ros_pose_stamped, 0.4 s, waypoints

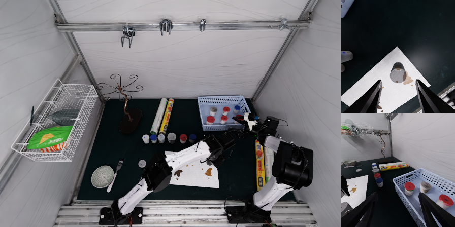R 419 -287 169, 49 86 -9, 87 -50 -1, 82. L 253 -158 87, 20 -20 -96, -72 -69 0, 69. Camera -83 62 905, 62 0 -78, -1 -100 -1
right_pose: {position: {x: 0.4190, y: -0.2875, z: 0.1687}, orientation: {x: -0.641, y: -0.369, z: -0.581, w: 0.340}}
right_gripper: {position: 0.0819}
left_pose: {position: {x: 0.2531, y: -0.1583, z: 0.0868}, orientation: {x: 0.910, y: -0.389, z: 0.132, w: 0.055}}
left_gripper: {position: 0.0694}

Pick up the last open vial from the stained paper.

right_gripper: {position: 0.0833}
left_pose: {position: {x: 0.2547, y: -0.1589, z: 0.0513}, orientation: {x: 0.907, y: -0.393, z: 0.138, w: 0.058}}
left_gripper: {position: 0.0696}
